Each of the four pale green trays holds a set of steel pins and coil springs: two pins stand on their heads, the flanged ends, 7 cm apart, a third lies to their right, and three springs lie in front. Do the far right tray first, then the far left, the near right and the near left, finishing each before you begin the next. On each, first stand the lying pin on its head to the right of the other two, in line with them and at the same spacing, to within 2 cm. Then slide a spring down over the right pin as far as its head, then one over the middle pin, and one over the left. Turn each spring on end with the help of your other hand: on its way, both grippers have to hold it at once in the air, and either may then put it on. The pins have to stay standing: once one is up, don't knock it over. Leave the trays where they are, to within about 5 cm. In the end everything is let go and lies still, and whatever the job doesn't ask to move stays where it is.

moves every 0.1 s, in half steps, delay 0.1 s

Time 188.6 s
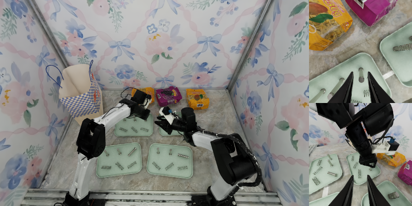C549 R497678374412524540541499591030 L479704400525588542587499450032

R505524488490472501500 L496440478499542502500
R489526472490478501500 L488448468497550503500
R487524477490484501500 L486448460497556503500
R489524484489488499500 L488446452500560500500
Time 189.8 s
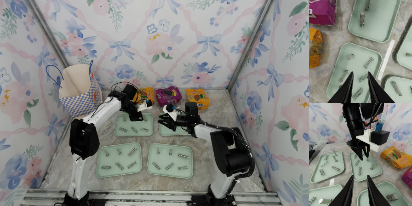C549 R499681374407525527529503596030 L473695385540591512529499404032

L488486433499564498500
L494502445498562499500
L499514461497562497500
L506522479495558497500
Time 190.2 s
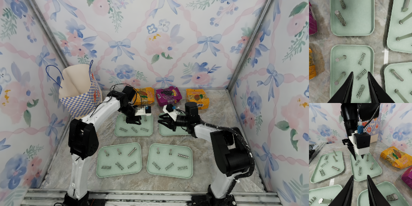C549 R499681374407525527529503596030 L472695379541591501499501400032

L507534489493554498500
L506536486489546499500
L502526480487534500500
L502516479487522500500
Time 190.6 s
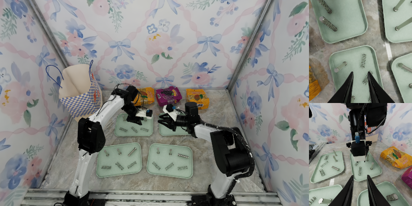C549 R499681374407525527529503596030 L474700381540591492474503403032

L500510479489516499500
L502512480489512497500
L504516484489512497500
L506516486487510498500
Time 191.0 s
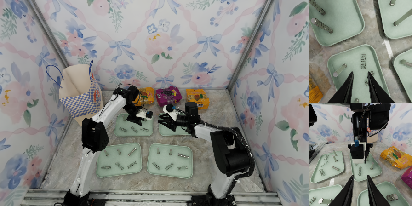C549 R499681374407525527529503596030 L474702382538592489466503406032

L503512482487506498500
L501506477487504498500
L500502473487502498500
L501500475489500497500
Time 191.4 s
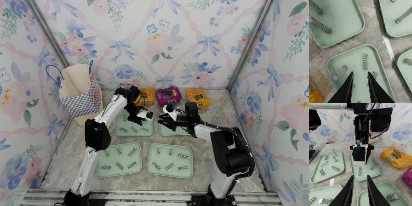C549 R499681374407525527529503596030 L474704383538592487463502407032

L501500477489500497500
L500498479489500499500
L501490489
L501490496
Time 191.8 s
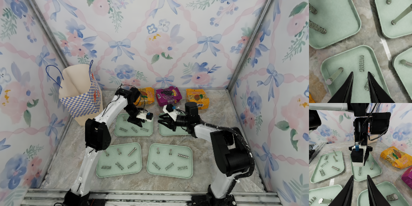C549 R499681374407525527529503596030 L474705380538591483463498407032

L502494499
L501496502
hold
hold
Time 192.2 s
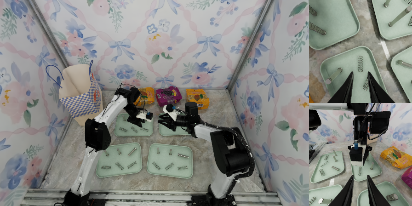C549 R499681374407525527529503596030 L474704380538591482463497407032

hold
hold
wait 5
L496524501502500506500
L494542502505500511500
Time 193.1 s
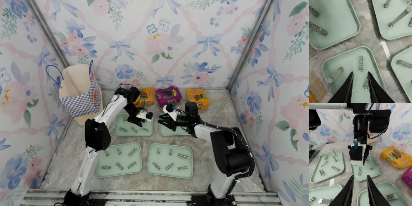C549 R499681375407525528529503596030 L474703380539591482463498407032

L490554501507500515500
L490530509510498512500
L499508517516498506500
L505498517516498504500
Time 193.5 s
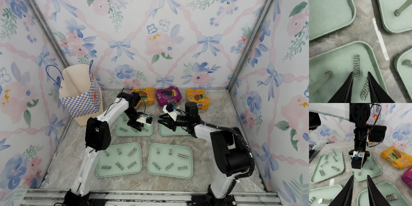C549 R499681375407525528529503596030 L472713379533592479463492407032

L503502511513500502500
L506498513513500502500
L503500510511500501500
L503498510511500501500
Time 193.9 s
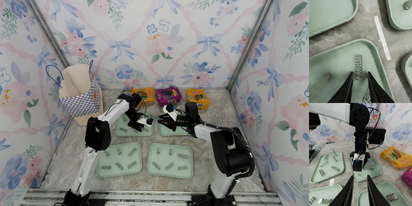C549 R499681375407525528529503596030 L472716379532593481463494407032

L502498508509500502500
L502500508509500503500
L502498508509500503500
L502498508509500502500
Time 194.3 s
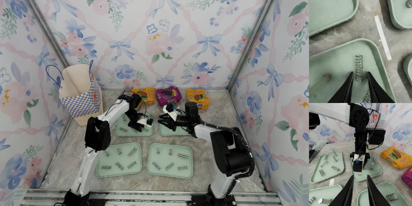C549 R499681375407525528529503596030 L472717379532593482463495407032

L502498508509500502500
L502498508509500503500
L502498508509500503500
L502498508507498502500
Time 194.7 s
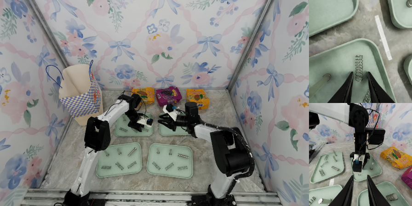C549 R499681375407525528529503596030 L472717379532593483463496407032

L502498508
L502498506
L501498504
hold
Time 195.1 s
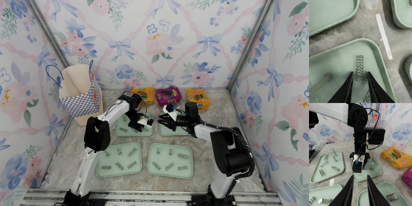C549 R499681375407525528529503596030 L472717380531594485464497407032

hold
hold
hold
L498498494
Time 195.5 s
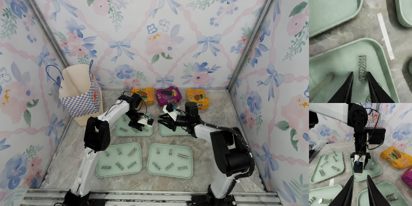C549 R499681375407525528529503596030 L472717381531594487464499407032

L498498494
L500496494
L502496493
L504494493
L506494492
L506494492
L506494492
L506494492
L506494492
L506494492
L504494493
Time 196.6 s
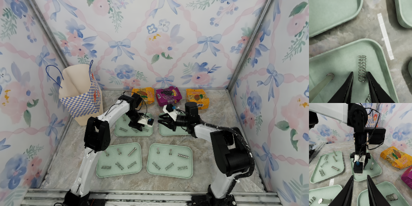C549 R499681375407525528529503596030 L473717380531594486464498407032

L502496499
L499496502
L497496505
L499496504
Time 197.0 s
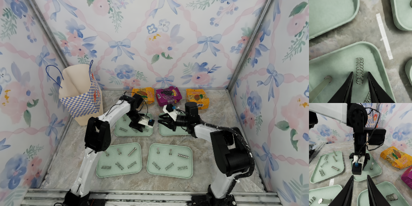C549 R499681375407525528529503596030 L474717379531594485464497407032

L499496504
L499496504
L499496504
L501496504
L501496504
L501496504
L501496504502500499468
L501498502502500499468
L501498502502500499483
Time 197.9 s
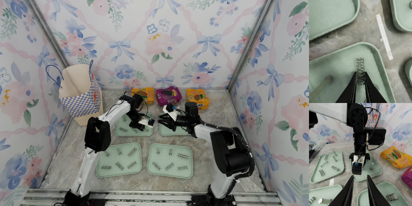C549 R499681375407525528529503596030 L474717379531594485464497407017

L501498502502500499484
L501502502500500500484
L500504500
L500506500
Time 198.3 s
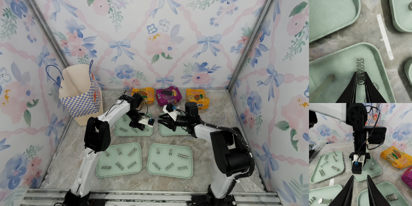C549 R499681375407525528529503596030 L474716380531594486464498407017

L500506500
L500506500
L499506498
L499508498
L499508496
L499508496
L499508496
L497508497
L497508497
L499508496
L499508496
R500500500542490487500 L493484492
R500500500584478475500 L489462484
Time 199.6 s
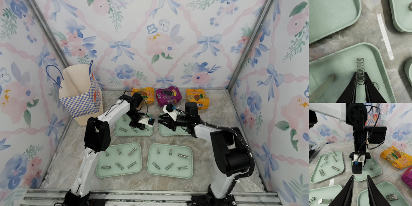C549 R499681375407525528529501596030 L474716380532594486464499407017

R500500500621470464500 L485444479
R500500500638464459500 L485428479
R500500500647462456500 L487422485501490498490
R500500500651462455500 L488426489501478496490
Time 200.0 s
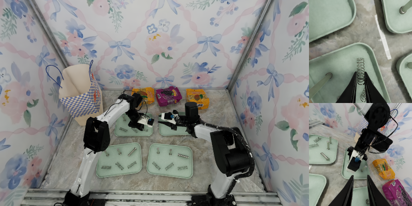C549 R499680375407525528512449585030 L473712377530594484464496407017

R500500500653462454500 L488436489496464493490
R500500500653462454500 L489446491494454493490
R499502498611472467500 L493450498495448491490
R499502498569482479500 L497448503497446490490
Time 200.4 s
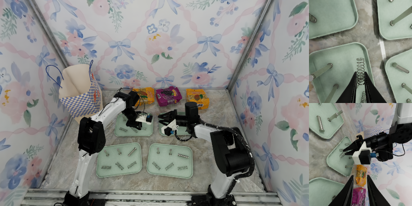C549 R499680375407525528485406531030 L471706374534593485479492403017

R499504498534490490500 L500446506497446489490
R501504498517494495500 L503444510498444488490
R501504498507498496500 L503446510498444488490
R501504498 L502446508497444489490
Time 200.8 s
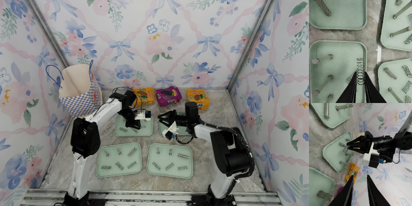C549 R499680375407524528477403509030 L470701373539592490504487401017

R501504498 L502446512498444488490
R501504498 L502446512499444490490
R501504498 L502446512499444490490
R499504498 L502446512499444490490
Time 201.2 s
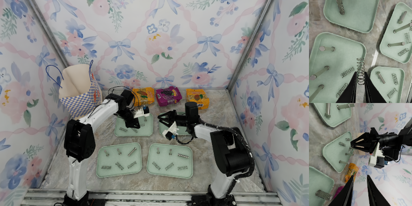C549 R499680375407524528477403507030 L470697372543590495530481406016

L502446514499444490490
L503448511499444490490
R482498503502500506500 L504448513499444490490
R464496507505500509500 L502448514500442492490
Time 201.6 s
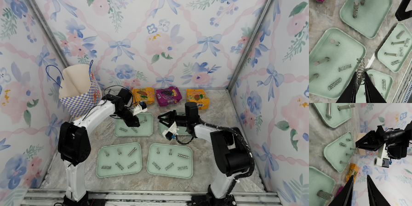C549 R499680375407525528476403508030 L470692372546589503553475419016

R445496512508498512508 L501448518500442492490
R436494517511500516508 L503450518500442494490
R430488525513502517508 L507450517500444494490
R428476530516504518500 L507452515501444496490
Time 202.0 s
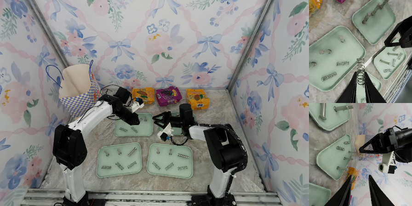C549 R491683375406521525480402507038 L470687373547588510572469438016

R450468530515504516500 L505460515505458496490
R456466528515504514500 L500468515508472498490
R462472528513506515500 L498474515510484499490
R463480524512504513500 L498478513511492501490
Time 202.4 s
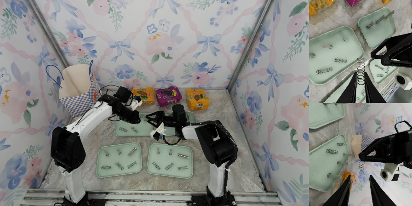C549 R482682377405515526485401502041 L472684373546588515581466453016

R464486519509504510500 L498478513513496500490
R472484517506504507500 L498478513513496500490
R475478520506504507500 L499478511513498500490
R478480517506502505500 L500482508511500501490
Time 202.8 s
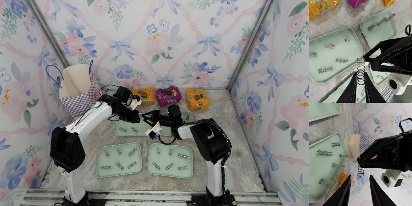C549 R476682379404512527488401500041 L471683374545588518583467455016

R486490515503502503500 L501492504506500500490
R486494510
R484494511 L500506500
R482494510
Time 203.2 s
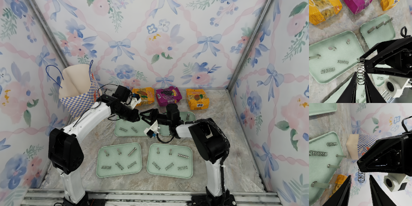C549 R474680380404510527489401498041 L471681375545587522583469454016

R482494510
R490498509
R494500508
R498500507
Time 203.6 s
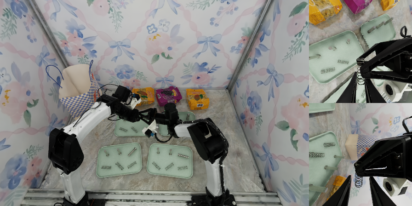C549 R472679381404510526489401497041 L471681375545587522583469454016

R498500507
R498498507
R498498507
R497498505
R499498504
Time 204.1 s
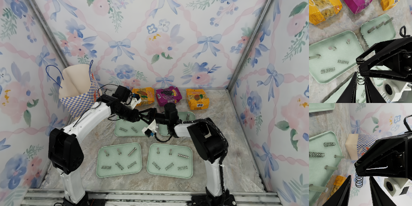C549 R472679381404510527489401498041 L471681375545587522583469454016

hold
hold
hold
hold
R498498501502500501460
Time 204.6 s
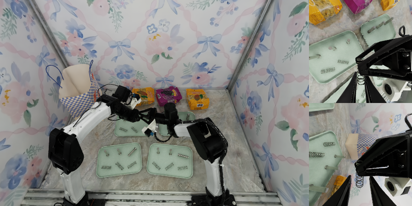C549 R472679382404510527489401499041 L471681375545587522583469454016

R500498500502500501460
R500498500502500501481
R499496498502500501484
R499496498502500501484
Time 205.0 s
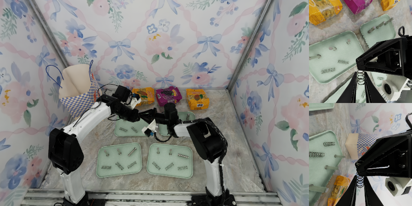C549 R472680382404510528489401499016 L471681375545587522583469454016

R499496498502500501484
R499496498 L501502498498500501517
R499496498 L501502498498500501517
L501502498498500501515
R501504498
R501508498
